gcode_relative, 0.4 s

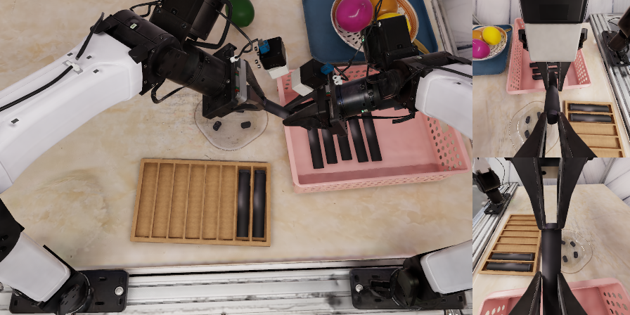R 293 -92 145, 0 86 -51, 100 -1 -1, 20. L 295 -27 191, 0 -73 -68, -100 -1 1, 12. Camera -5 16 710, 36 -2 -93, -1 -100 1

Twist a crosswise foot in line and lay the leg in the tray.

T1 G91 G1 X-0.6 Y0.6 Z1.0 A0.4 B0.1 C0.2 S0.0
T2 G91 G1 X0.1 Y-1.5 Z-1.1 A0.3 B7.9 C6.8 S4.4
